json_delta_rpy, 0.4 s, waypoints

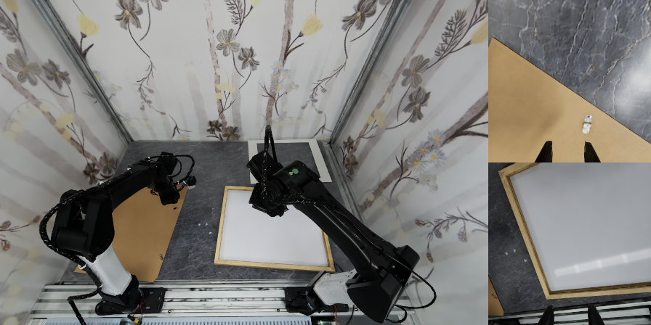R 232 -123 221, 21 16 -96, -32 -92 -23, 23. L 352 234 55, 10 -1 -100, -88 -47 -8, 23. Camera -60 -60 803, 64 -1 -77, -1 -100 1

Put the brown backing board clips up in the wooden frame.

{"right": {"position": {"x": 0.2, "y": 0.2, "z": 0.4}, "rotation": {"roll": 0.1, "pitch": -0.1, "yaw": 0.0}, "grip": 0.24}, "left": {"position": {"x": -6.6, "y": -1.8, "z": -18.5}, "rotation": {"roll": 0.8, "pitch": 2.4, "yaw": -4.5}, "grip": 0.24}}
